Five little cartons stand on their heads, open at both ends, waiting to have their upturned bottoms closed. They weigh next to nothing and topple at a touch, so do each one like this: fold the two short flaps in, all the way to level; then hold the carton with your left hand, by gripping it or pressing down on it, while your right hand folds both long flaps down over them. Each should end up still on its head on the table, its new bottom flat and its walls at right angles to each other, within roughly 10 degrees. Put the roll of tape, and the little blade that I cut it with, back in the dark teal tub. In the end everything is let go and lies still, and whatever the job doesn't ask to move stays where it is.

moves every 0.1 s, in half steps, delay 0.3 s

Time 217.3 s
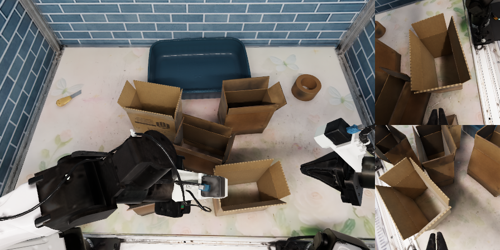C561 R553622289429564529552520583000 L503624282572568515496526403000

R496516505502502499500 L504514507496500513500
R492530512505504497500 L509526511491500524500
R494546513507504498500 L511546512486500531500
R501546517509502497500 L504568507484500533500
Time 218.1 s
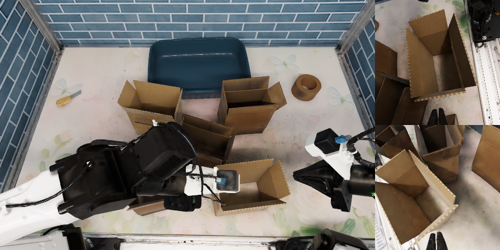C561 R551630287429564528551521583000 L506626284566575512493522403000

R506516514507502496500 L495534503494498515500
R503516511 L497536503494498515500
R501518511505500497500 L497536503494498515500
R503518509503502497500 L496538501494498515500
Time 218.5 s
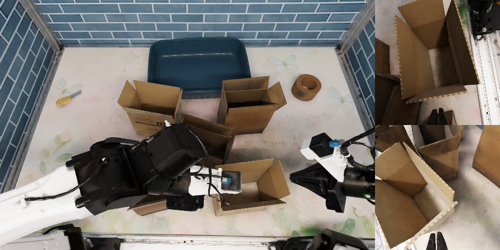C561 R551634288429564528551522583000 L506631284561579510492518402000

R502516509 L494534500494498515500
R503510511 L494530500494498513500
R503506511 L492526500495498511500
R504504514 L492524500495498511500
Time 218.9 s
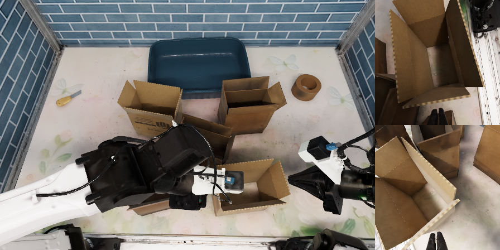C561 R551637287429564527552522583000 L507633284559581508491517402000

R505504512 L492522500495500511500
R505504512 L492522500495500511500
R505504512 L492520500495500509500
R503502509 L492514500498498506500
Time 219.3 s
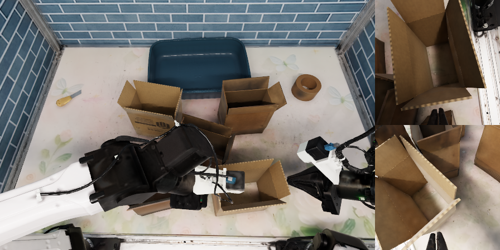C561 R551637287428564527552523582000 L507634284558581508491516402000

R504502507 L494506500
R503502503 L496504501
R504504501 L498504501
R502504501 L498504501
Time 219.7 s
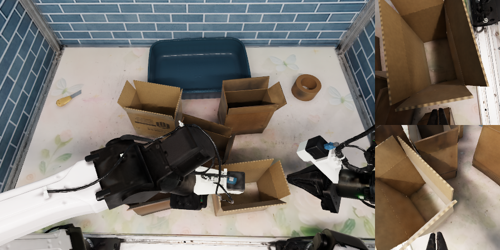C561 R551637288429564529552521583000 L507636284555583507491514401000

L498504501
hold
hold
hold
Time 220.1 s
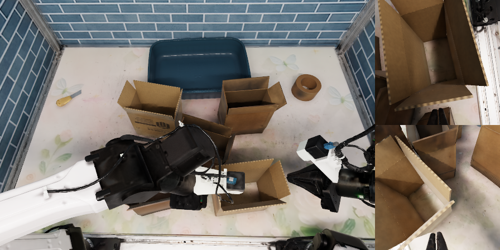C561 R551638289429565529552520583000 L506636284555583507491514401000

hold
hold
hold
hold
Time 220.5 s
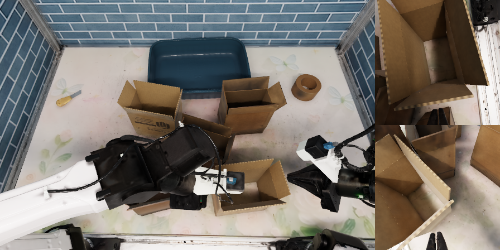C561 R551638289430565529553520583000 L506637284554584507491514401000

hold
R490498505498504501500 L513502504
R480498511497510503500 L526506510
R474498511498510501500 L531508509
R476498512499510502500 L531506507
R473496515500510500500 L539494508
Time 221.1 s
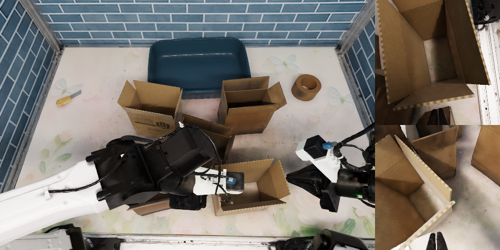C561 R550638289429565528552521583000 L506637284554584507491514401000

R471496514499510502500 L550484509502500494500
R469498514502508501500 L558484509502500492500
R473498515504510501500 L559490505500500492500
R484498518504510501500 L546490501500500494500
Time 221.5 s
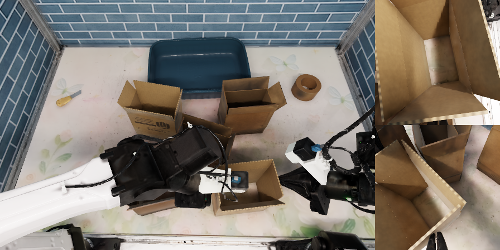C561 R545638287430565528552521583000 L509640286552585507491513401000

R489502517504508501500 L539494501
R489506516506506502500 L534498500
R488508511506502500500 L530500498
R491506510506502500500 L528502498501502498500
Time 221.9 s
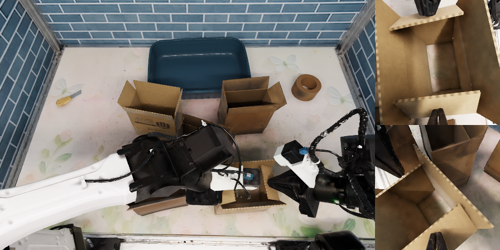C561 R540639287429565528553521582000 L514641287552585507492513401000

R492506512506502500500 L523506499
R493506510506500500500 L521508498
R495508509 L520506497498502501500
R498506508 L518506497
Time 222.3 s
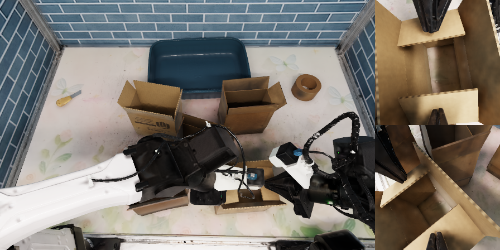C561 R538641286429565528553522582000 L516642287553585507492514401000

R500502508 L516506496
R500498508 L514502494
R499496510 L512498493
R499496510 L512498493
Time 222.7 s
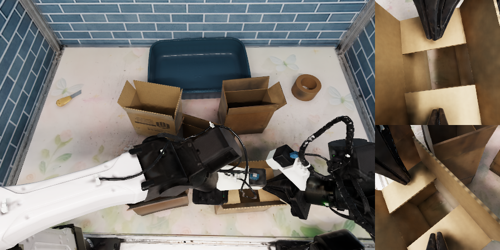C561 R537643286429565527552522583000 L517643287552585507492513401000

R501494511 L512498495
R501494511 L512498493
R501494511 L512498495
R500494508 L507498496
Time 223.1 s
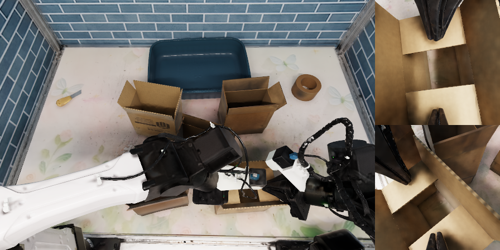C561 R537644286429565528552522583000 L517643287552585507492513401000

R500496506 L504498499
R501498504 L502496499
hold
hold
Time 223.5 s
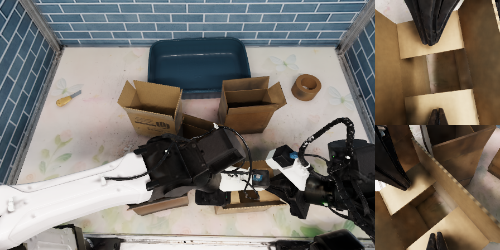C561 R537643287430565529552520583000 L518643287552585506491513401000

hold
hold
hold
R501490496506498502500 L487474496504500495500
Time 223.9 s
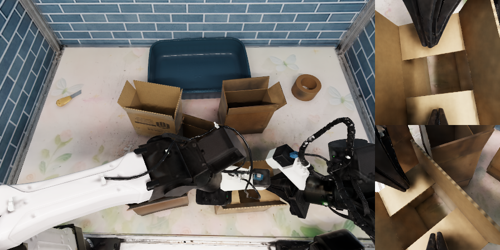C561 R537643287429564530552519583000 L519643287552585506491513401000

R500480494511498503500 L476446495507498490500
R500472492517498505500 L469426493508496486500
R499470477522490504500 L464406494514490496514
R497472462527480502500 L466404496516484509513
R504456478523474501500 L478428496517482511521
R511438497520470497500 L480460496516480509511
R516420517516468496500 L482496499514480508506
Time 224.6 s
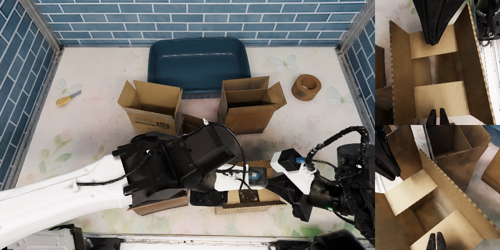C561 R538639286428560535551511585000 L517632285556582510493517402007

R506432508515466500500 L484502504513482506500
R496456513518470501500 L489496497515482500506
R491476522523474501500 L487496488515484498506
R491478545527480500500 L488496478516484496508
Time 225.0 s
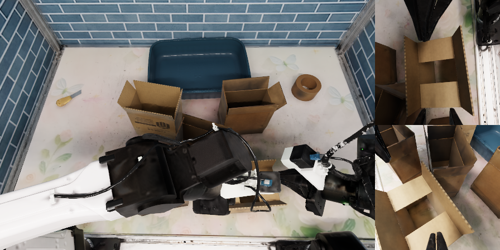C561 R541630289427559536545501590000 L517624282555582518497523403023

R495472565531484501500 L487492475517484493505
R491472581535482502500 L492490472517486491513
R484474587539480503500 L495490467520488489510
R482474582537480503500 L496490472518490489506
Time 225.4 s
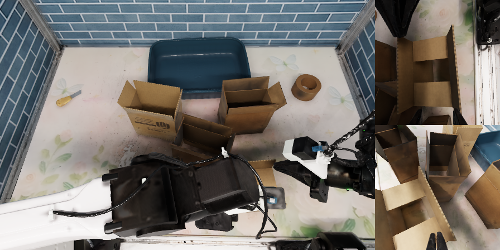C561 R541628294425558533535492593000 L517625277553582523500527404032

R479480563530478505500 L500506494516492490500
R476484545524478505500 L504520514512496489500
R476492518507482506500 L506526529509496490500
R477504499490488505500 L505524533507496490500
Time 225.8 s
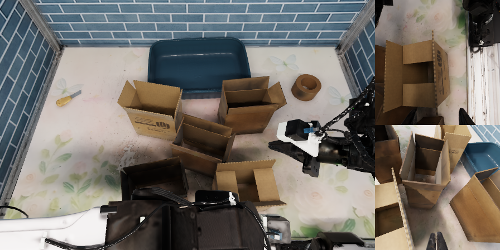C561 R541629307424555534529482594000 L518626268555579527500533406043

R481512486479492506500 L506516535507496490500
R483516480473494507500 L505516533507498492500
R487510481475496505500 L503506524507498492500
R487508481477496506500 L498508520506498495495
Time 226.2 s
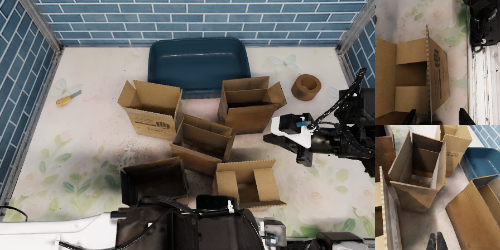C561 R539632311422555531524480595000 L519632269555578529501534406043

R490504484479496506500 L496510520505498497495
R491504487482496505500 L492516521
R491504487482496505500 L489518522506498502500
R491502487484496506500 L490520520506498502500
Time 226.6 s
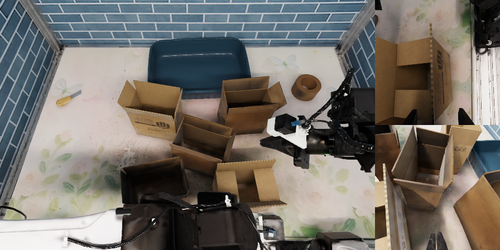C561 R538635310422557525523489597000 L520634271557577530502535406040

R491500487484496506500 L490516520
R491500489486496506500 L490520520506498502500
R491496489488496505500 L490514518
R490492491492496506500 L493508517
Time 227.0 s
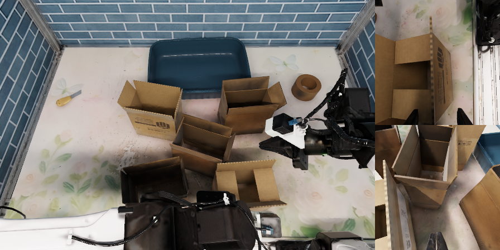C561 R538637309422559521523495597000 L519637272556577530502535406039

R490488491494496507500 L494506515
R492488491494496507500 L494506515
R492488491494498507500 L492506514
R490488491494496507500 L492506514
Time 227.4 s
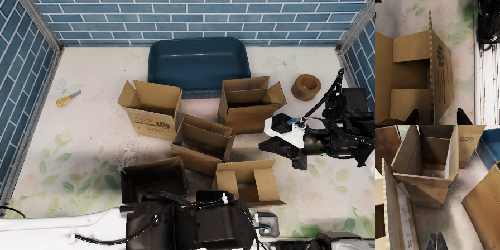C561 R538639309422559520523498597000 L519638272555578530502535406039

R492490493494498505500 L492504512
R493492494496498505500 L495498509
R497496497 L498494506
R499500498 L498492506
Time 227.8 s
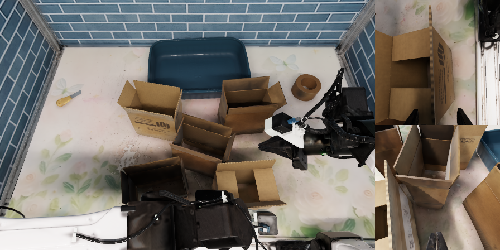C561 R538638308421559518522499598000 L518639273555578531502536407039

L499492504
L497494503
L499496502
hold
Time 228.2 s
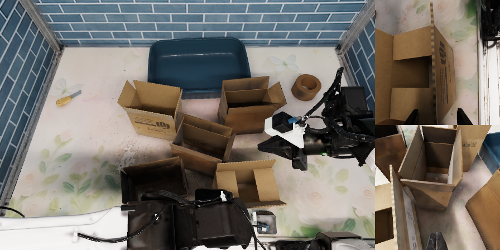C561 R537637308420557517521501598000 L518639274555577532502537407039

hold
hold
L500500500498500501461
L499500502498500501461
R500502494496500499500 L500500500498500501484
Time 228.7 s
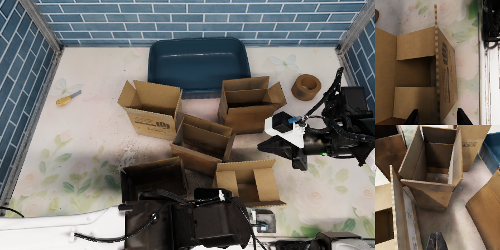C561 R537637308420557517521501598000 L518639274555577532503537407039

R499502489494500500500
R499502477485500502500
R500502466477500506500
R500500458471500508500
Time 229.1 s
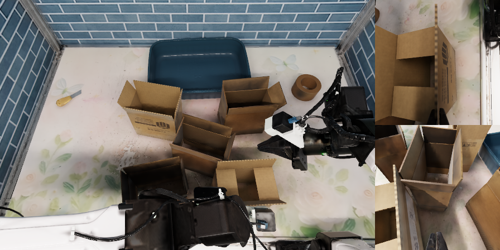C561 R537637307420557517521502598000 L518639275555577533503537407001

R501498454468502509500
R501498454469502507500
R501498454467502505500
R502500452465502504500
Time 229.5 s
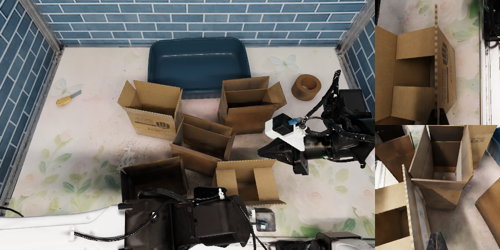C561 R537637303418557510521513597000 L518638274555577532503537407001

R504498451465502504500
R505502447460504503500
R507506442454502499500
R504520457460498494500
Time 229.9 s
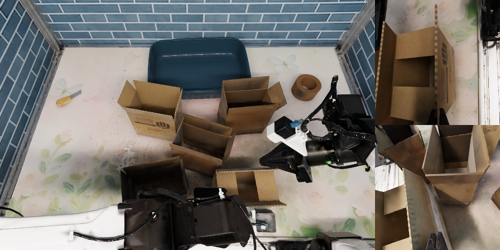C561 R537638297418556503522527594000 L518638274555578531502536407001

R503534476467496492500
R503536489471496491500
R506536495475496493500
R506528493481496494500
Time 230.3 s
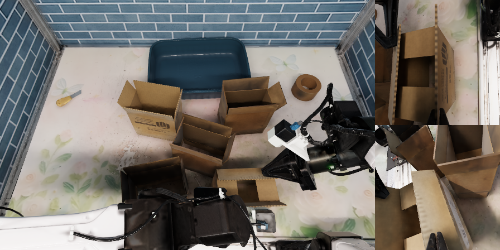C561 R538639292417556495523542588000 L518638274555578531502536407001

R507518492487496494500
R508504488502496492500
R506490485513496491500
R508480481524496490500
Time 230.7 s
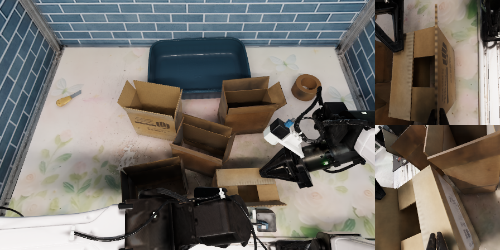C561 R537643293417554488522553582000 L518638274555577531502536407001

R506470481529498492500
R504466474531496493500 L499500502502498501517
R503468470531496495500 L499500502502498501517
R504468466531494495500 L499500502500500500531
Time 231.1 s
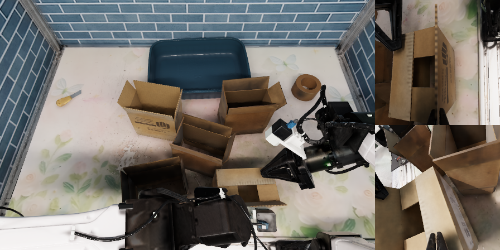C561 R537639292417556494523543587000 L518638274555577531502536407001

R503468461533494495500 L501500498500500500519
R515472465526492497500 L501498498501500498510
R526474470519492499500
R528482477511496499500
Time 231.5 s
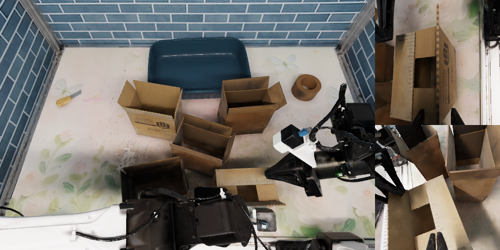C561 R537632288417556504522526594000 L518639275554577532503537407035

R521482479512498502500
R505488456509496505500 L486482498499498498500
R495490438507496504500 L471466500499496496500
R490494428507498504500 L468444480498498501500
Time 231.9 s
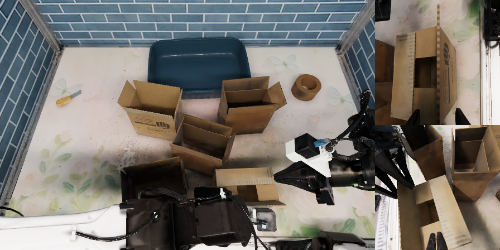C561 R541629286418556508522518596000 L518639275554577533503537407036

R487500425503498505500 L470426460494500505500
R489502440501498504500 L478430456493500508500
R491504447496500505500 L483460474488500507500
R491504453494502505500 L484494499482496505500
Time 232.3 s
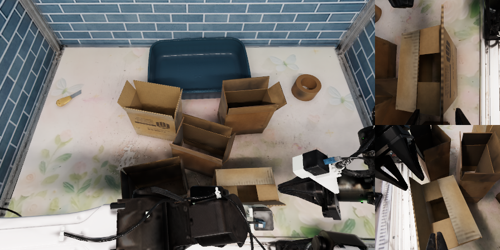C561 R541627278417555513521509597000 L516632273555577533504537407036

R490504451493502504500 L490512512475496501500
R488504448492502506500 L500508513472496496500
R488504457488504507500 L503506532467496492500
R486504464488506507500 L504504551466494490500
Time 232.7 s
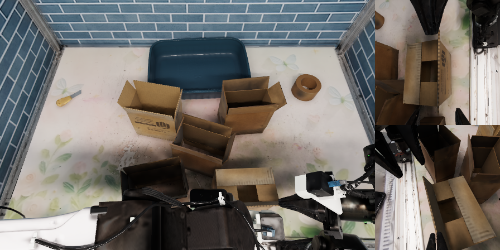C561 R540627272417554515522506597000 L516625270556577529504532406036

R485502473488506507500 L506504564464494487500
R482506484485504508500 L510504566465490485500
R479512502481504509500 L515502561463490483500
R481512509481504509500 L517498547469492485500
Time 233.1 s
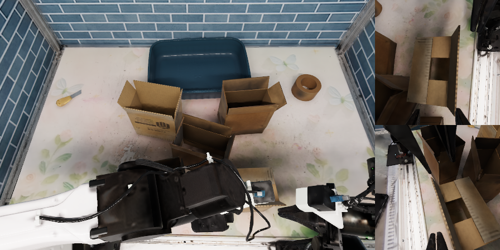C561 R538627267417552517523506597000 L515626280556579523513519403036

R481520509481502507500 L531502530469490478484
R484530506482500505500 L542510513469486472484
R489534503483498501500 L544526501470488474471
R494528507485500500500 L537544496474490482479
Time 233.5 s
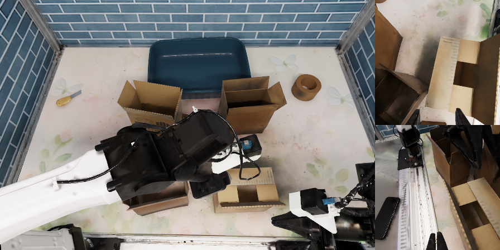C561 R535628265414550510521516596000 L515628292558579518524504403032

R499518510489500497500 L530548497478494489494
R500518508489498497500 L524542497482496490500
R500518506490498497500 L516532496485498495500
R501518504492498498500 L508530494490500499500
